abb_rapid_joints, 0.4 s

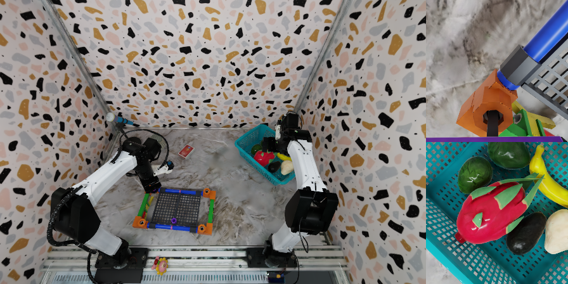R joints -7 96 93 -58 0 0, 408 -357 227, 49 -6 -87, -12 -99 0, 99. L joints -20 93 78 -76 -1 36, 266 211 146, 1 2 -100, -84 -55 -2, 84. Camera -114 -55 889, 64 -1 -76, 0 -100 1
T_ROB_R: MoveAbsJ [-7.4,95.6,92.8,-57.8,-0.1,-0.2], vmax, fine, tool0;
T_ROB_R: g_MoveTo 99.1;
T_ROB_L: MoveAbsJ [-20.2,92.9,78.3,-76.1,-1.5,36.4], vmax, fine, tool0;
T_ROB_L: g_MoveTo 83.5;

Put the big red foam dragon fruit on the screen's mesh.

T_ROB_R: g_MoveTo 100.0;
T_ROB_L: MoveAbsJ [-19.8,93.0,78.8,-76.1,-0.4,30.5], vmax, fine, tool0;
T_ROB_L: g_MoveTo 72.3;
